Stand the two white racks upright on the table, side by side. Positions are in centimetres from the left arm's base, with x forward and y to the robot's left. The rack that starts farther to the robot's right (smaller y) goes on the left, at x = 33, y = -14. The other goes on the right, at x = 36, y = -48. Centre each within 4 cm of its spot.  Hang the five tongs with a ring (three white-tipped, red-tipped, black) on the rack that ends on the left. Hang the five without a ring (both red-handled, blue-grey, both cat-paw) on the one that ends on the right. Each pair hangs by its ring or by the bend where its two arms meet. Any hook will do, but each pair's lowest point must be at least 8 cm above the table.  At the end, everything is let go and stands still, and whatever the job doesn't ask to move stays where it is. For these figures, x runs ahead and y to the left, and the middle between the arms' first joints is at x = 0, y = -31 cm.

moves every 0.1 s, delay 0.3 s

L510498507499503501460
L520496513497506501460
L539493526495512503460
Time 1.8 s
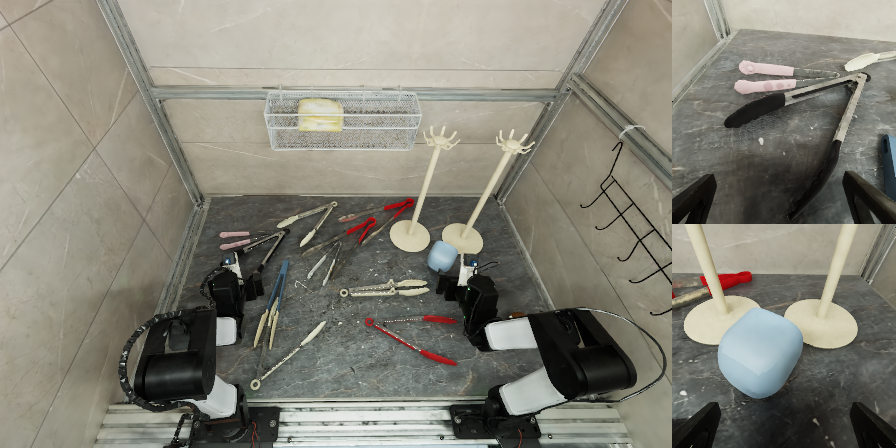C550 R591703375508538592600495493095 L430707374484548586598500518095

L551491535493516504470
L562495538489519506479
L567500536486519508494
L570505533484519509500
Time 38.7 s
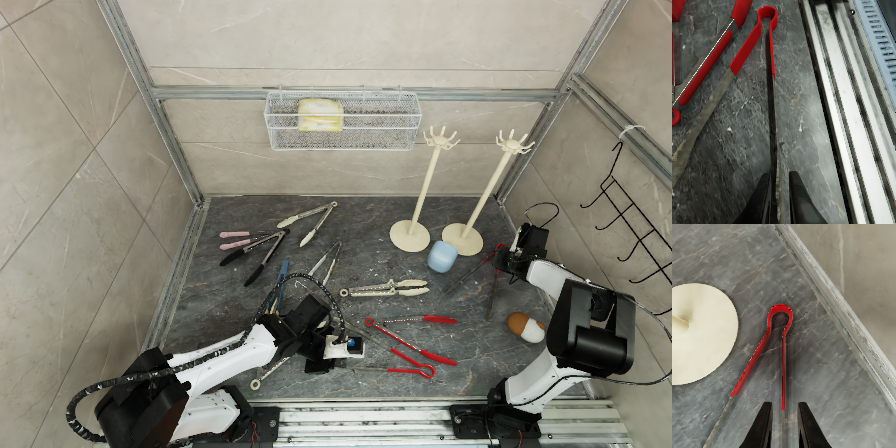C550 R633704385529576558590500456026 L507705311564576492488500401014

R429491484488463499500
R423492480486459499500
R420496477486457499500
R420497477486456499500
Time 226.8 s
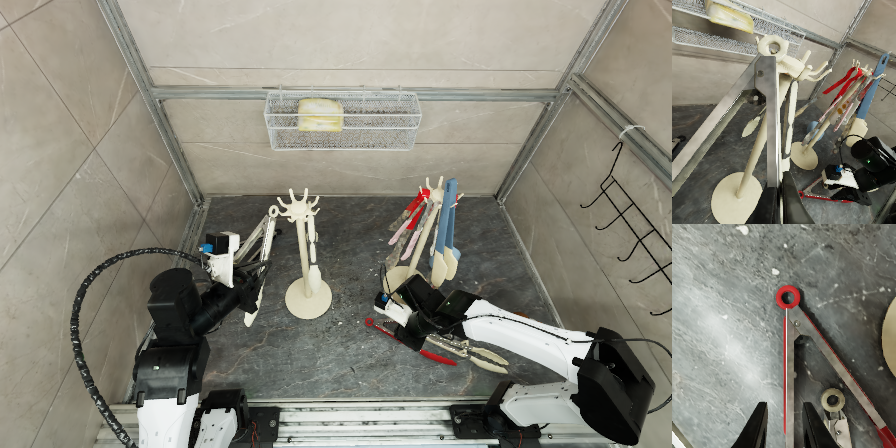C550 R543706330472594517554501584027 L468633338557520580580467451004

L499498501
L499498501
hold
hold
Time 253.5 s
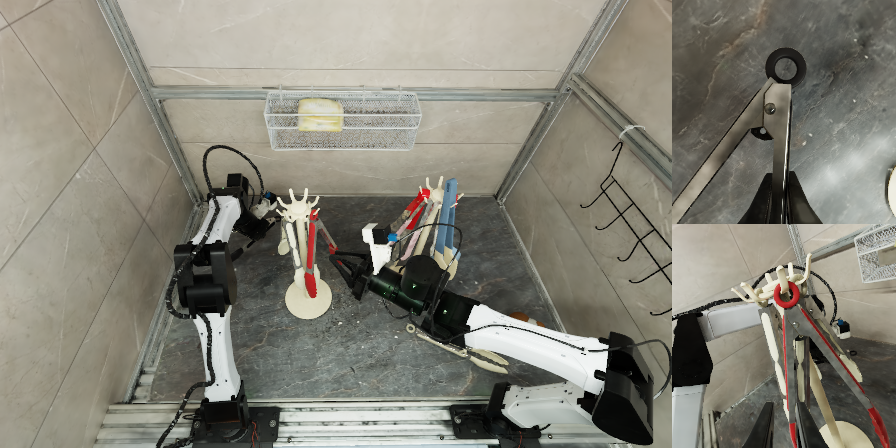C550 R499638345416503555552536577018 L443700406518594528585499447010

L498508499
L499508499
L500508499
L500508499
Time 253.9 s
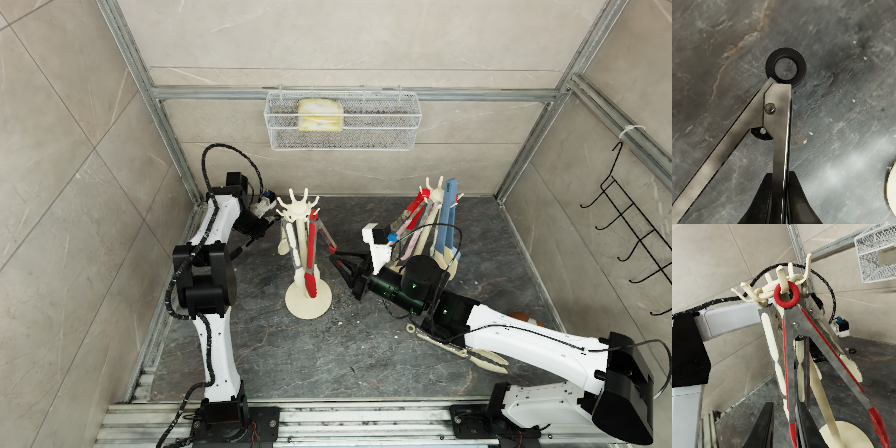C550 R499638345416503555552536577018 L443699405518594529585500447010

L501507499
L501507499
L501507499
L501504499
L501502499
hold
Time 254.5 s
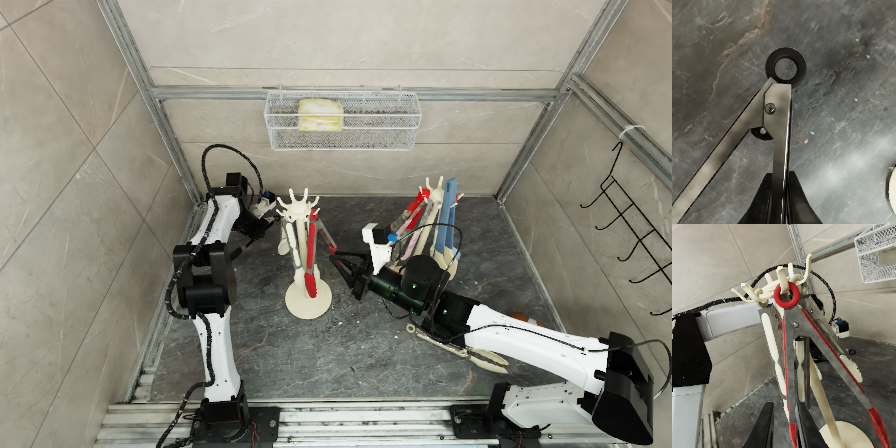C550 R499638345416502555552536577018 L443700405518594528585500448010

hold
hold
hold
hold
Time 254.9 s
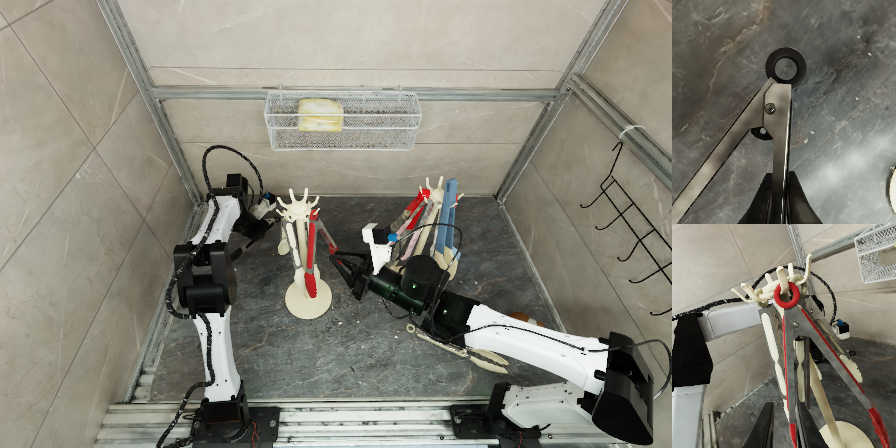C550 R499638345416502555552536577018 L443701405518595527585499448010

R507509498499499496528 L501490494501497501491
R514518497499498491528 L503480487502494501491
R528533494498496483516 L504459473504489501491
R540542492498495477500 L505432466508486501491
R549552488498493472500 L508409460513482501491
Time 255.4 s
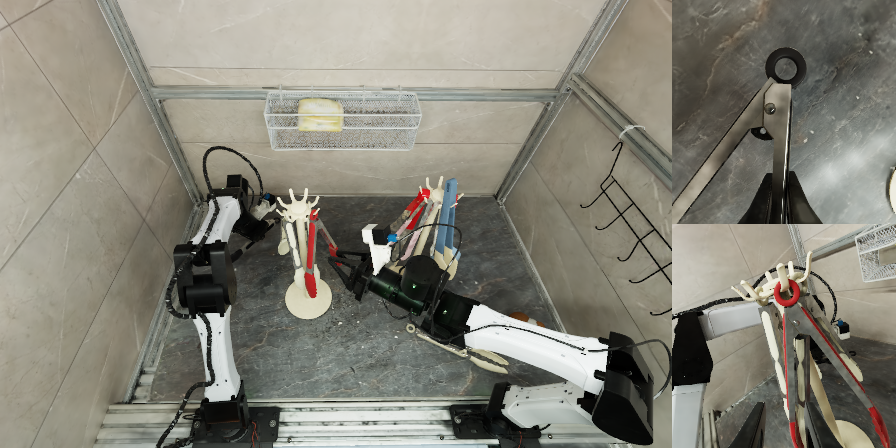C550 R499639345416504554552536578037 L442702404517595525586498449010

R551562484497491468500 L509404455515480500491
R553571481495490466500 L510413446514477499491
R554574478493489465500 L509425441512476498491
R557574475492488466500 L510433438513476498491
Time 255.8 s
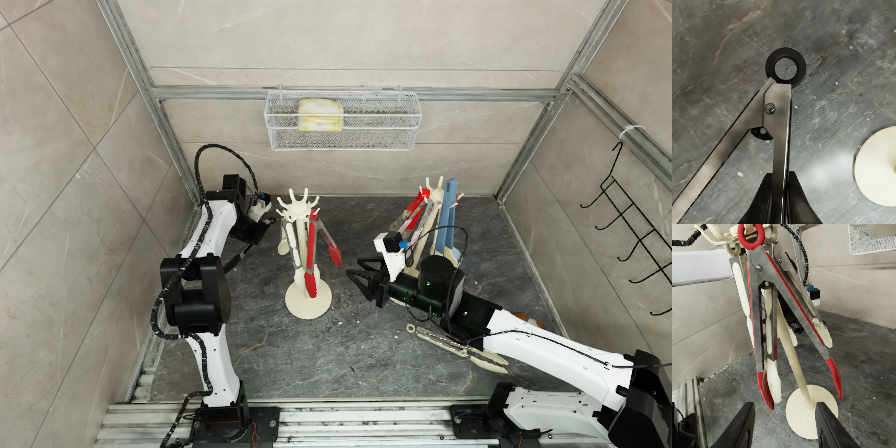C550 R512650344417521552556526579045 L444687393513594532592501461010

R558571473491487467500 L511435437515476498491
R559570470490487469500 L512436435517476497491
R559568468489486470500 L512437435520477496491
R561566466488486471500 L511440435522479494491
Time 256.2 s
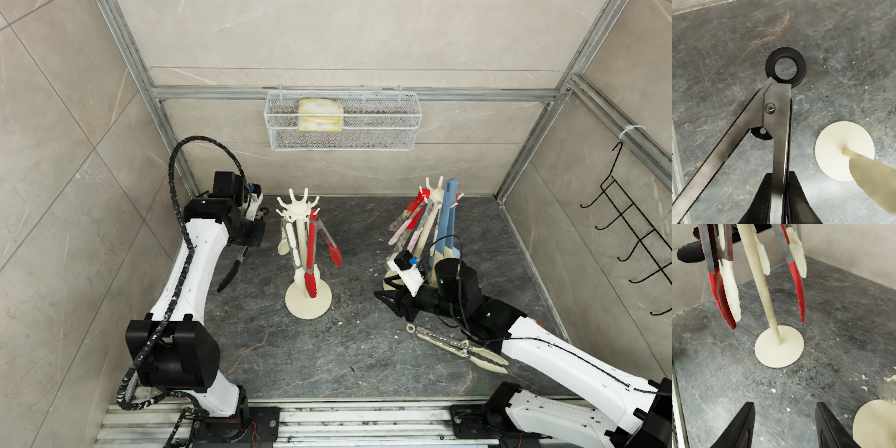C550 R529670342426549546558511581045 L449663375507587548598503481010

R562562466488486472500 L509444434524480492491
R556554469488487476500 L510445437526484488491
R550547472488487479500 L510445441527487485491
R537535476490488484500 L518451454525493483491
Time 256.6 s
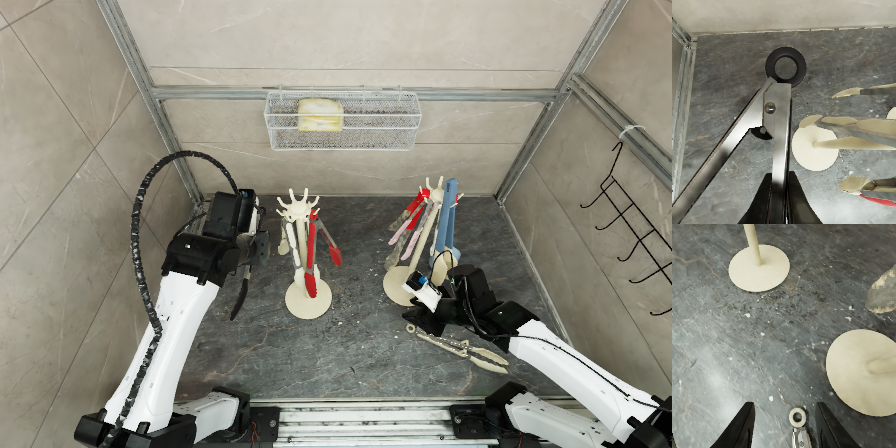C550 R549690337441573536554502584045 L457643354503575566600500496010

R528526479491490488500 L525455467522496483491
R516515483494492493500 L524470490518495486491
R509509486495495495500 L521483506514494489491
R505505487495497497500 L509496519511491492491
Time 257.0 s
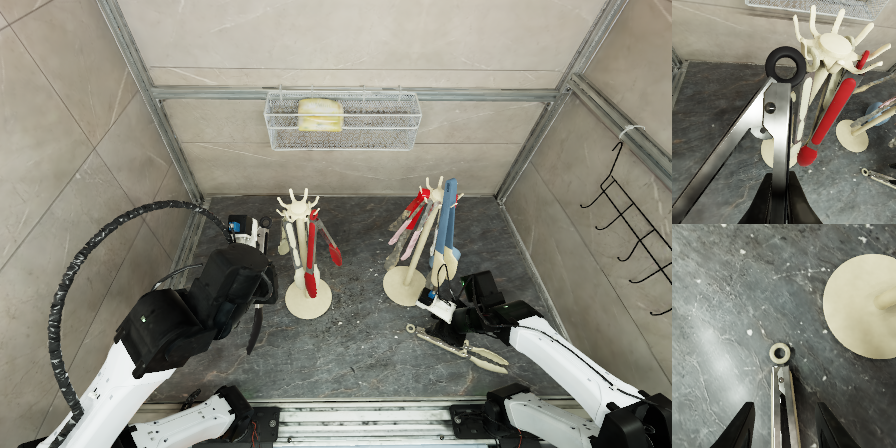C550 R564703333455586525548499588045 L469628333517556581598485490010

R504504488495498498500 L507500521508493494491
R504504488495499498500 L502494516507495494491
R504504489495499498500 L500487511507497495491
R503503490495500499500 L501485505506500496491
